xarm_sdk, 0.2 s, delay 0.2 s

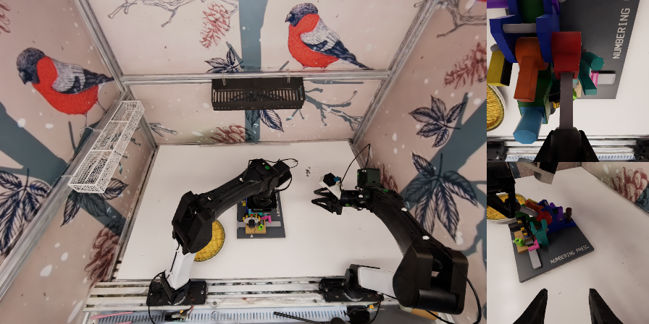R 282 -209 181, 37 77 -52, 90 -44 -1, 37. L 243 3 148, -2 0 -100, -2 -100 0, 20. Camera -119 63 883, 64 0 -77, -2 -100 -1
right.set_servo_cartesian([281.6, -209.1, 181.0, -179.1, -58.7, 63.4])
right.set_gripper_position(351)
left.set_servo_cartesian([242.9, 3.4, 147.8, -179.9, 1.0, -1.1])
left.set_gripper_position(194)

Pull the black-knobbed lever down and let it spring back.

right.set_servo_cartesian([281.6, -209.0, 181.2, -179.1, -58.7, 63.4])
right.set_gripper_position(343)
left.set_servo_cartesian([221.7, 10.1, 117.3, -175.7, 6.9, -0.8])
left.set_gripper_position(81)
